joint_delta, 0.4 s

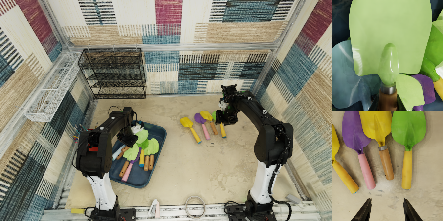R joints 7 114 101 -67 -5 7, 416 -243 114, 14 10 -99, -1 -99 -10, 47. L joints -8 109 77 -60 0 31, 338 261 43, -3 1 -100, -62 -78 1, 22. Camera -116 64 876, 64 -1 -77, -3 -100 -1

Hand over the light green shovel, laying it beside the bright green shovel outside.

R498432428549355525503 L502452595365503502478
